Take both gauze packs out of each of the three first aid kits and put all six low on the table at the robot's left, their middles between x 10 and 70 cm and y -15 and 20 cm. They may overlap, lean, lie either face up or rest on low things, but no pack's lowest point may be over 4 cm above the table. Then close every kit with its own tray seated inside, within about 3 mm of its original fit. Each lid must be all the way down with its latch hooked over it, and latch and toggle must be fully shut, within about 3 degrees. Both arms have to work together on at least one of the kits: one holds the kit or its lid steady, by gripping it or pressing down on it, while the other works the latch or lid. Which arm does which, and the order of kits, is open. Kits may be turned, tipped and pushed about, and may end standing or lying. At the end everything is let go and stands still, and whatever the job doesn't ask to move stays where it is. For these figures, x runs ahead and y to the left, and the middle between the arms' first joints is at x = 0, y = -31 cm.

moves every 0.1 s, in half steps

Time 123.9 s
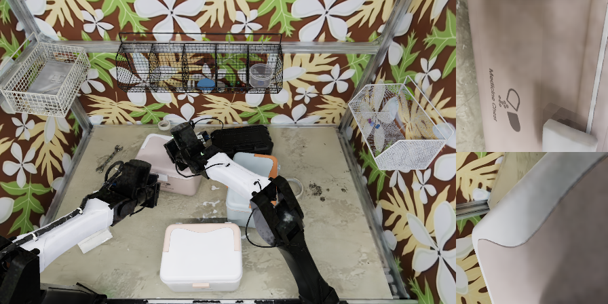C551 R448680395445558560540581457000 L440691369515571569514430570000

R502520496494500496500
R502520496494500496500
R502520496496500496500
R504520496496500496500
R502520496496500496500
R502520496496500496500 L502500506
R502520496 L503500512
R502518494 L506500525
R503518490 L509500537
R503520488496502496500 L513496541
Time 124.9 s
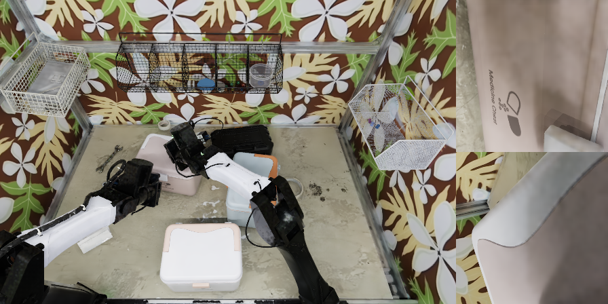C551 R448680395445558560540581457000 L441692370515572567514431571000

R503520486496500496500 L511492541
R503520486494500496500 L506490531
R503520486494502496500 L502488524
R503520486494500496500 L502486522
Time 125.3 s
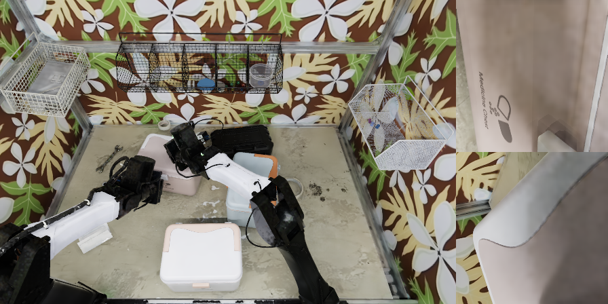C551 R448680395445558560539582458000 L442693372515573567514431571000

R503520486495500494500 L502486522
R503520486495500494500 L502486522
R503520486495500494500 L500486520
R503520486495500494500 L501486518
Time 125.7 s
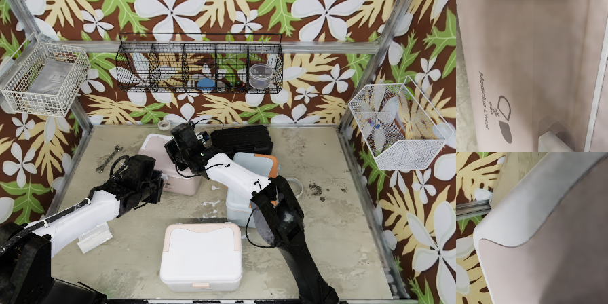C551 R448680396445558560539582458000 L442693373515574566514432572000

R503520486495500494500 L501486518506500500500
R503520486492500495500 L501486518508500499500
R503520484492500495500 L501486516508500499500
R503520484492500495500 L501486514508498499500
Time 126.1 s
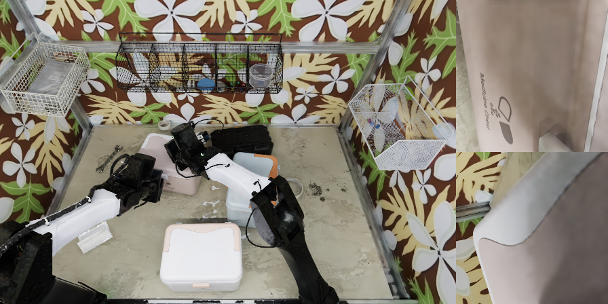C551 R448680396445557561539582458000 L442693373515574565515433572000

R501520484492500495500 L501486514508498499500
R501520484492500495500 L501486512508498499500
R501520482492498495500 L501486512508498499500
R501520482492498495500 L501488512506498498500
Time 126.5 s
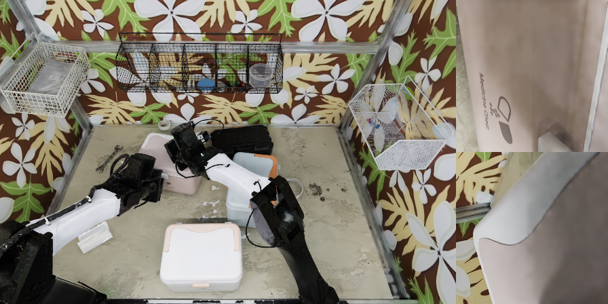C551 R449680396446557561539582458000 L442693374515574566515432572000

R501520482492498495500 L501488510506498498500
R501520482490498495500 L501488508
R502520480490498495500 L502490506
R502520480490498495500 L502490506
R502520480490498495500 L500490506
R502520480490498495500 L500490506
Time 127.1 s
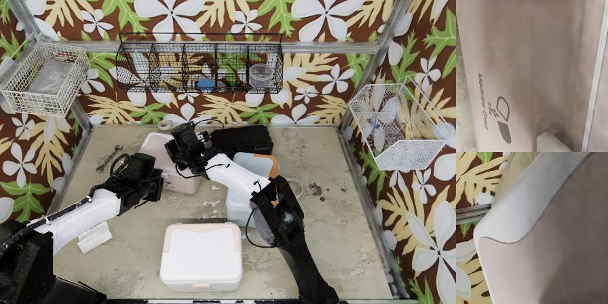C551 R449680396446557562539582458000 L442692374515573567515432571000

R502520480490498495500 L502490506
R502520480490498495500 L502494502
R500520480490496495500 L502496500
R500520480490496495500
R500520480490496495500
R500520480490496495500 L500498498
R500520480491496493500 L500498496
R501520482491496493500 L497494490
R501520484491496493500 L495492482498500500500
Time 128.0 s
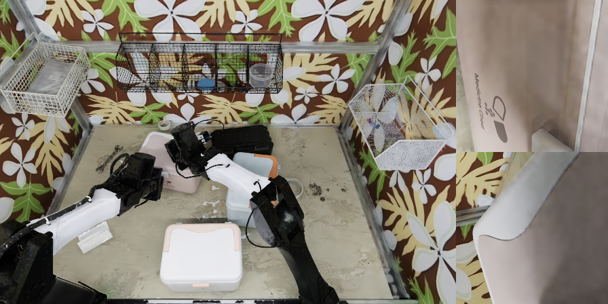C551 R449680396446557562538582458000 L442691375515572568514430570000

R503520486489496493500 L493486467
R505520488489496493500 L490484455
R507512491487496491500 L487490439492500501500
R507502493487498491500 L484514424484502505500
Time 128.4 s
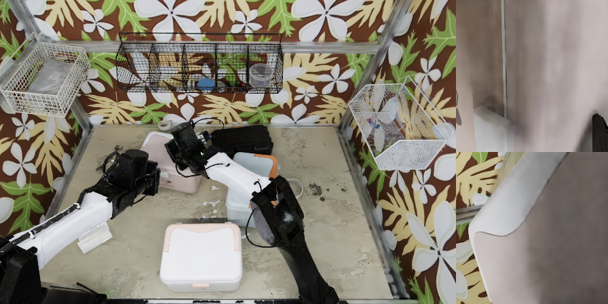C551 R449680396447560560540580456000 L441679376516561577509421561000

R507476493487498491500 L485546416473504510500
R507448493489498491500 L487572417467506511500
R504420496494498498500 L486592421461506513500
R498392504504498504500 L486602427459506515500
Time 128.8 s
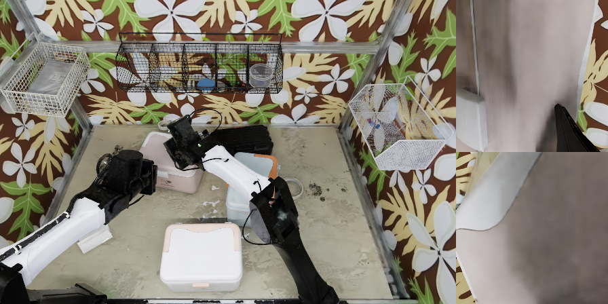C551 R451680393452571552547571448000 L441673374517557580507418557000

R489382513515500513500 L488602431459506515500
R480368524524500520500 L487600433459506515500
R478368528530500525500 L487600433459508515500
R475370530532500527500 L487598433459508515500
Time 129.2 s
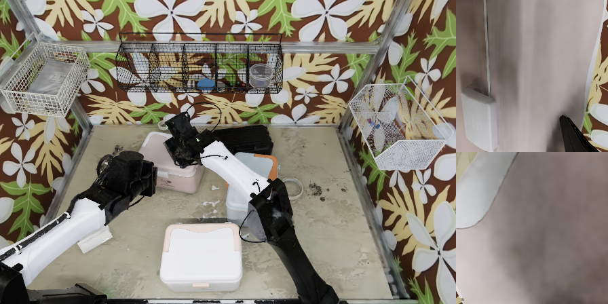C551 R452680392456576548551565444000 L440676372516560579508420559000

R473368532534500529500 L489590437463506513500
R473368532534500529500 L492566449469506512500
R473368532536500529500 L493544461477504508500
R471368534536500531500 L492528473484502505500
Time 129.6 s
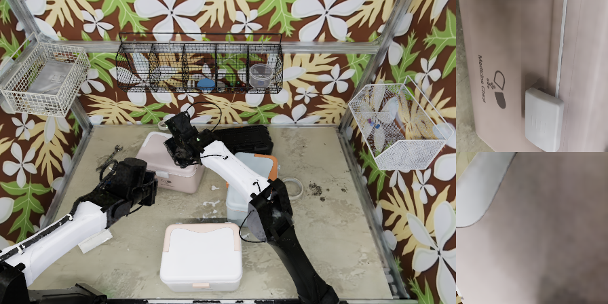C551 R452679392456576548551565443000 L440683367516568572512427567000

R471372534536500531500 L494520479488502505500
R473376532534500529500 L493516485492500503500
R478390528530500527500 L495512492494500503500
R482408523526500522500 L496506498
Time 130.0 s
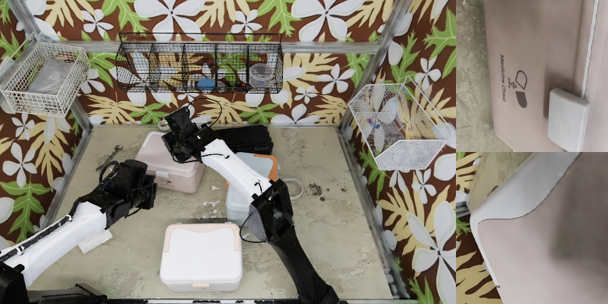C551 R450672394451570553547572448000 L439686365515572568514430570000

R487428517521500518500
R489452513515500511500 L500498504
R491484511507500507500 L500496504
R495506508 L500496504
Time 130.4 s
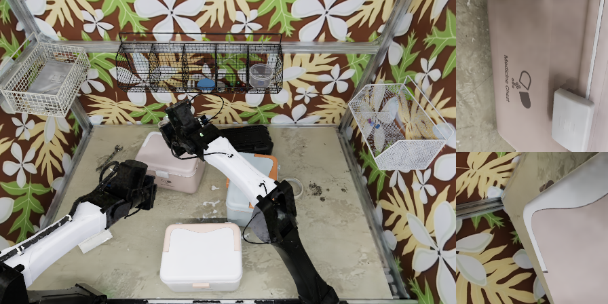C551 R449662396447561558541579455000 L439686364515572568514431571000

R496512506 L500496504
R498516502 L502496504
R500518502 L502496504
R500518502 L502496504
R500518502 L500496504
R500518502 L500496504
R500518500 L502496504
R500518500 L502496504
R500518500 L502496504
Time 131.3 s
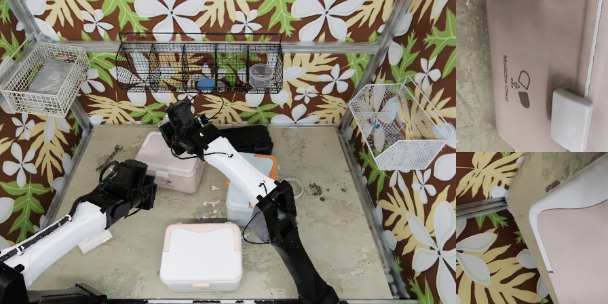C551 R448662396446560559541580455000 L439686365515572568514430570000

R500518500
R500516500
R500516502
R500512500
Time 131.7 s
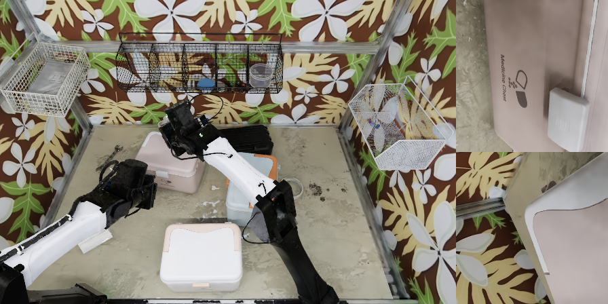C551 R448663396447561558541579455000 L439686365515572568514430570000

R502506500
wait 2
R502496500
R502496500
R502496500
R502496500
R500496500
R500496500
R500496500
hold
R509502483501490490500 L501506484492500505540
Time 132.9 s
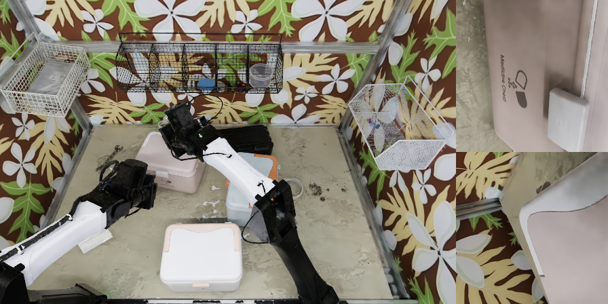C551 R448664396447562558542578454000 L440686365515572568514430570007

R517506467502480480500 L503512466483502511540
R542508425503458462500 L519502435472510522540
R567492389504440450500 L534494406461518531536
R590458355508422448500 L550470382461526539528
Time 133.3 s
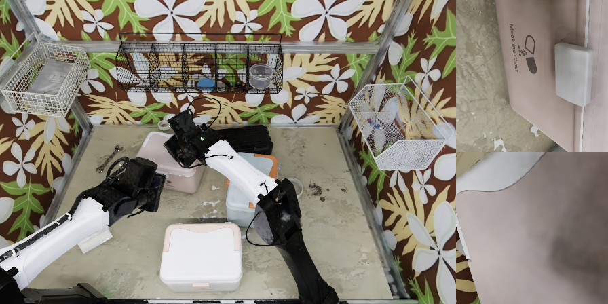C551 R455673385452575545565565461000 L447681358515578561526437573070

R599432340514412453500 L549456364460530543511
R604440330516404457500 L543454347468534548500
R608460328513402461500 L531454342474538550500
R608482328511402465500 L519464337482540553500
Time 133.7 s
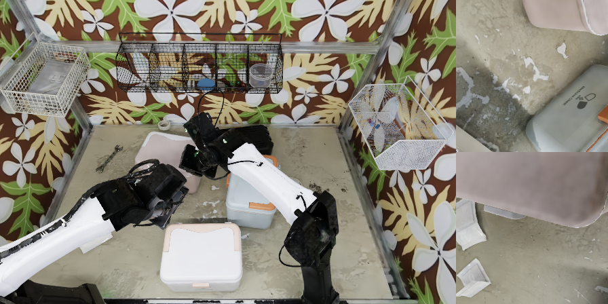C551 R471665361452583529587550499000 L464668337517585550555450567075

R608492330511402469500 L513468341490544551500
R608490330512402477500 L505476340502548548500
R608484330513400485500 L501478342513552543500
R606482334515406493500 L495480345523556536500
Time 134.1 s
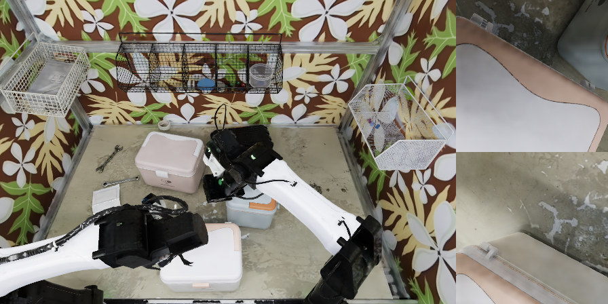C551 R488665336455588512583537541000 L474661309521586546582459540075

R604484338514410499500 L492480353530556529500
R586488360514426503500 L486488380528548522500
R572492383510438505500 L484490406527540516500
R545496421506460504500 L480496450521522514500
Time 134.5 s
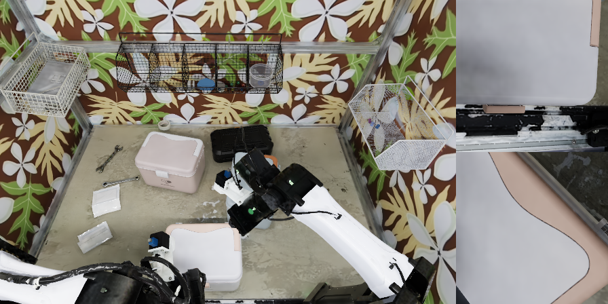C551 R502662317452588503565533569000 L477658285531583546592462506075

R528498450502476504500 L478500480515510509500
R512500471498488502500 L478502502511500509500
R508500481496492502500 L477502510509496509500
R505498482496494502500 L477502512507496509500
